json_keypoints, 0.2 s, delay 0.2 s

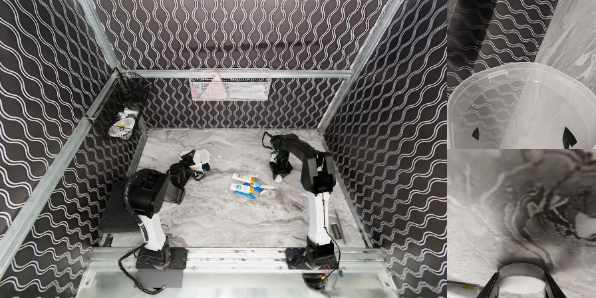R 381 -237 16, -23 -3 -97, 14 -99 0, 39. L 437 194 113, 92 -36 -15, -29 -37 -88, 76. Camera -126 58 886, 63 0 -78, 0 -100 0
{"right": {"points": [408.6, -233.0, 133.2, 377.3, -207.5, 16.3, 385.4, -266.4, 16.4]}, "left": {"points": [326.2, 236.9, 130.7, 423.2, 176.2, 70.6, 450.6, 211.8, 155.2]}}

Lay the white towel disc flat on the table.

{"right": {"points": [408.8, -232.7, 130.7, 376.1, -198.7, 13.9, 386.6, -274.7, 14.0]}, "left": {"points": [326.2, 236.9, 130.7, 429.1, 184.0, 89.0, 444.6, 204.1, 136.7]}}
